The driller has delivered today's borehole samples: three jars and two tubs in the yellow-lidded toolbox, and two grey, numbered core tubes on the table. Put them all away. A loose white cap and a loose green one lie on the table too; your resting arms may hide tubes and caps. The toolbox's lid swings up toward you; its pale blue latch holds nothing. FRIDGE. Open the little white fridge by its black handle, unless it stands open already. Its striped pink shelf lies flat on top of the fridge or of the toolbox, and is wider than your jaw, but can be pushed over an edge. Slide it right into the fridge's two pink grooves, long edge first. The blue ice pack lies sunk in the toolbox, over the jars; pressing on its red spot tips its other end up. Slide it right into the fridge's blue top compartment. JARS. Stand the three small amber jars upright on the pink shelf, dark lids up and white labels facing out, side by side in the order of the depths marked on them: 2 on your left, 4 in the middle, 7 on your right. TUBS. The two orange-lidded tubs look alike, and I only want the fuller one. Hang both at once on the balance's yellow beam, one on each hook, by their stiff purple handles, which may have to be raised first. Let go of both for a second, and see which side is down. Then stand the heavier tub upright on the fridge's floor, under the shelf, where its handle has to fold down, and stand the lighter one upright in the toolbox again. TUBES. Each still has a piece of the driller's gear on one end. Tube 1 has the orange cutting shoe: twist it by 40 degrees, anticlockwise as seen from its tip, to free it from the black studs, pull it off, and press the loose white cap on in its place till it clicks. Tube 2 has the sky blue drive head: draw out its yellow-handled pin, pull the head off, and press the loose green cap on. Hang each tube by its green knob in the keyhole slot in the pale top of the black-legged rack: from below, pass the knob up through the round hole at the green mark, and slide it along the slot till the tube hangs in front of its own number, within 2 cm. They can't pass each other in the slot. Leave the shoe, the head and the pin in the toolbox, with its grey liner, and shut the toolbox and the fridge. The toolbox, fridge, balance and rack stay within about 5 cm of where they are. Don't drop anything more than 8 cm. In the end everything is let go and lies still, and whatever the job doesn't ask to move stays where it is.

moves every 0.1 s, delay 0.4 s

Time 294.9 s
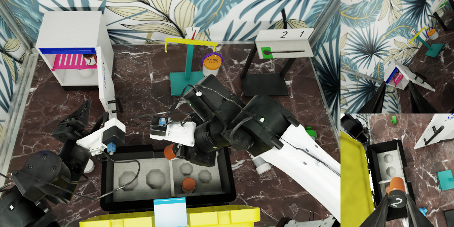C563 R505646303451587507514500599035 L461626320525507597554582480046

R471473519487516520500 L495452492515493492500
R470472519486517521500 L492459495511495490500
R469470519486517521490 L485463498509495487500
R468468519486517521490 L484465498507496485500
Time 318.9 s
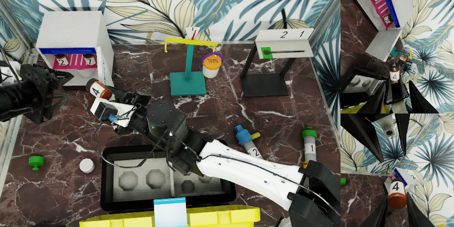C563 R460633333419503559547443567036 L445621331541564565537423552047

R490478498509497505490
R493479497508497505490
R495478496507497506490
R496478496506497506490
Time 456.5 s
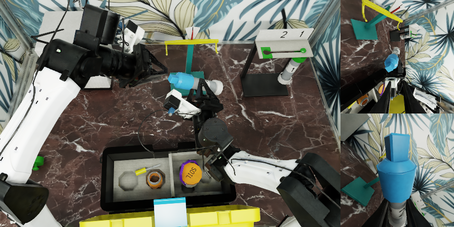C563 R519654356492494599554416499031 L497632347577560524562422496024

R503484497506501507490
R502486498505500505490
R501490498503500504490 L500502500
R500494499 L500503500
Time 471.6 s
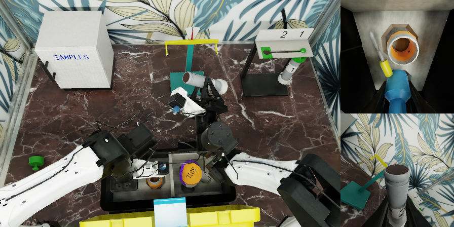C563 R523650355498487599561421491031 L471688296503600502508502400042

L496502497499500502514
L496502497499500502509
L497502497499500501508
L503497501
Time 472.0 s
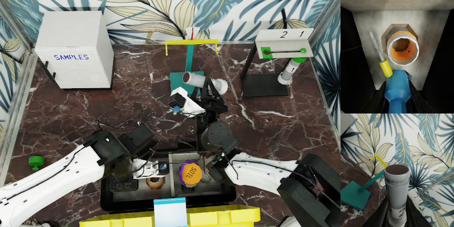C563 R523650355498487599561421491031 L471688296502600502508502400042

L507495504503500496500
L507495505503500496500
L507495505503500496500
L506495505503500496500
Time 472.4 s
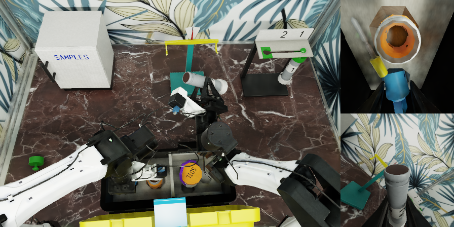C563 R523650355498487599561421491031 L468690294496600499508499400051

L505495504502500496500
L504485503505500493500
L503475502508500491500
L502456500504500495500
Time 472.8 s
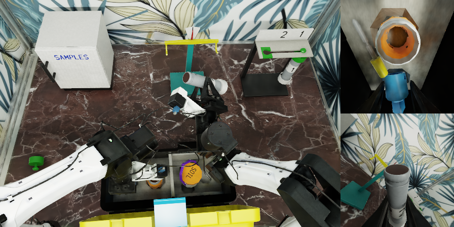C563 R523650355498487599561421491031 L469690294497600499508500400051

L500443498499500501500
L492446484501495505500
L478458466503490507500
L457482468502486510500
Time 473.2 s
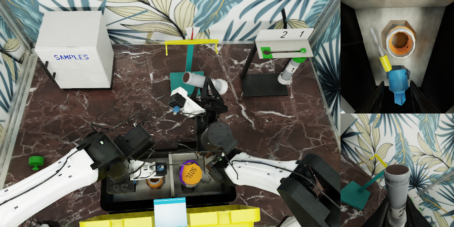C563 R523650355498487599561421491031 L470684295504600506508505400051

L446491487503482508500
L442500504503480508500
L458506506501486508500
L462505507501488506500
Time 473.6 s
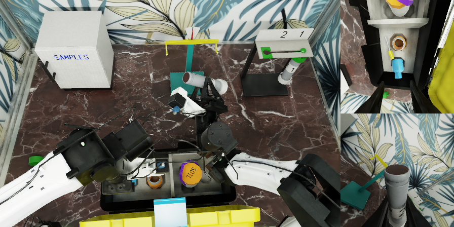C563 R523650355498487599561421491031 L471666291508599512509511401051

L461505509502489505500
L453505512503487504500
L464503509502492504500
L465504509502493504500
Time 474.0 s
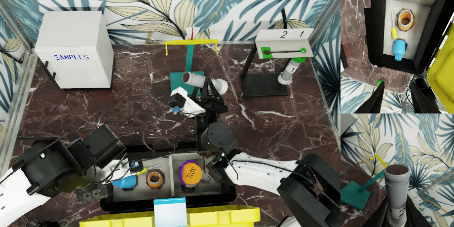C563 R523650355498487599561421491031 L457664290502599516526515405051

L464506510501493504500
L456506512501491503500
L468504510502495502500
L470506512502496502500
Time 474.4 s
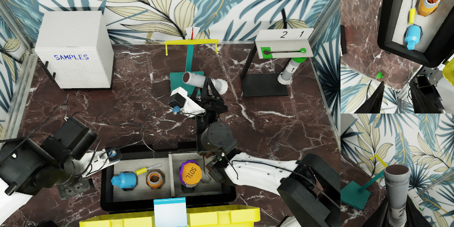C563 R523650355498487599561421491031 L445664293499598520540519410051

L469510513501495501500
L461513516501491501500
L472510513501495500500
L475513515502496499500
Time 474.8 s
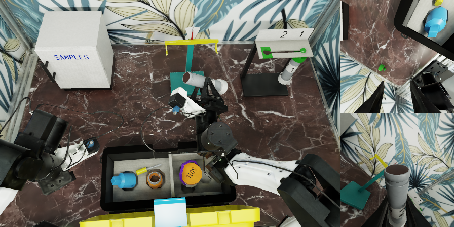C563 R523650355498487599561421491031 L432664296494597522551522417051

L474517517502495498500
L466521519501491497500
L476517517501494498500
L477519519501495497500
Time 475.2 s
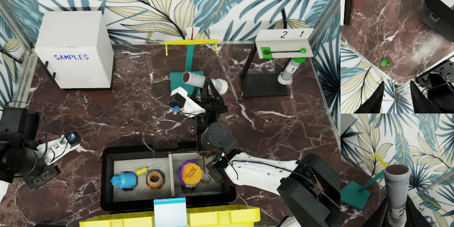C563 R523650355498487599561421491031 L420667299490597523560524424051

L476523520502494496500
L469529521501490495500
L477524518501493496500
L478523519502493497500
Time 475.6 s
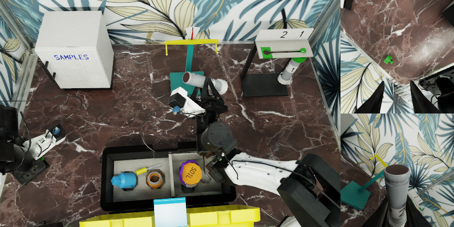C563 R523650355498487599561421491031 L410671303488597523569524431051

L477524520503492497500
L473527519502490496500
L477526517501491496500
L484523514502494497500
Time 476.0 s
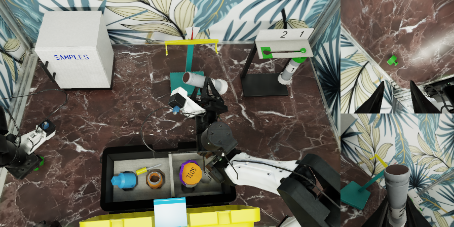C563 R523650355498487599561421491031 L402678307489597521576522439051

L490522511502496497500
L493523507501496497500
L493521506501496497500
L494519505501497497500
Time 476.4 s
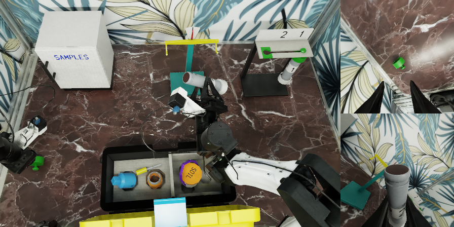C563 R523650355498487599561421491031 L394684311489597521582521447051

L495516504500497498500
L496516503500497498500
L497516502500497497500
L497517501499497497500
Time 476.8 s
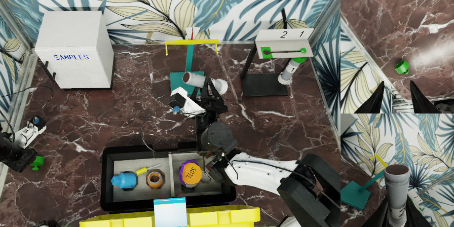C563 R523650355498487599561421491031 L392689313489597522583521449051

L497515501499497497500
L498512501499498497500
L499510499499498497500
L500508498499498497500
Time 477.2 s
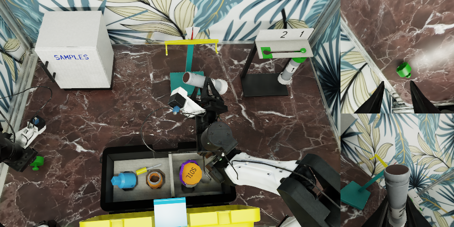C563 R523650355498487599561421491031 L391692314489597523584521450051

L500508498499498497500
L501508498499498497500
L501508498
L501505499
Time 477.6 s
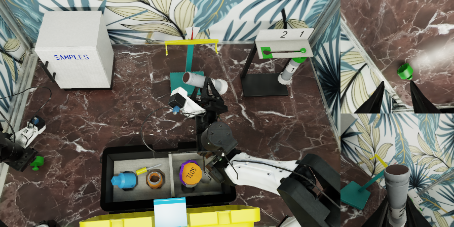C563 R523650355498487599561421491031 L390693315489597523585521451051

hold
hold
hold
hold
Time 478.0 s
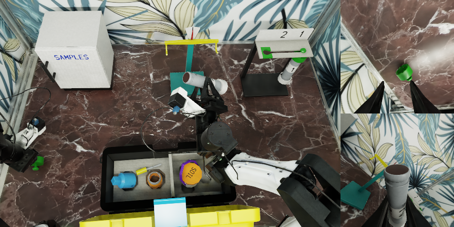C563 R523650355498487599561421491031 L390695314490597522586519452051

hold
L502507496497500499506
L503515493494500498506
L504521493492500496500
L503522494491501496500
L501514497494501498500
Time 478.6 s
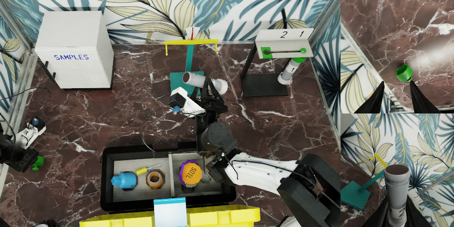C563 R523650355498487599561421491031 L390695315491597522586519453052

L500511499495501498500
L500509500496501498500
L499510501496501498500
L499505502
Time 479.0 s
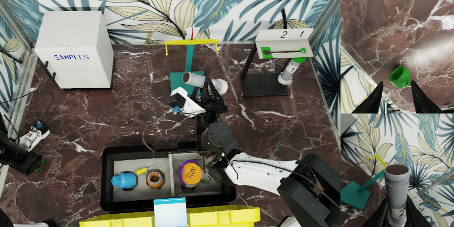C563 R523650355498487599561421491031 L391702313495599514587511452057

L498502503498501500500
L498502504498501500500
L498505504497501499500
L498505503497501499500
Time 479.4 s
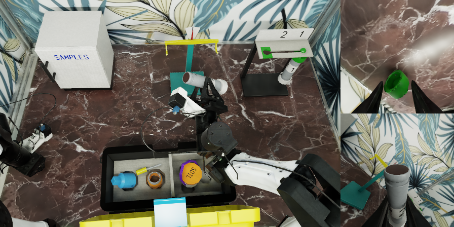C563 R523650355498487599561421491031 L392706311499600508587505451057

L498503503
L498499504
L498497504
L498497504
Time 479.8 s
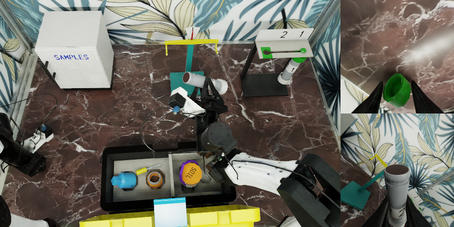C563 R523650355498487599561421491031 L392709312500600505587502451057

L498497504
L498497504
L498498503
L499498502
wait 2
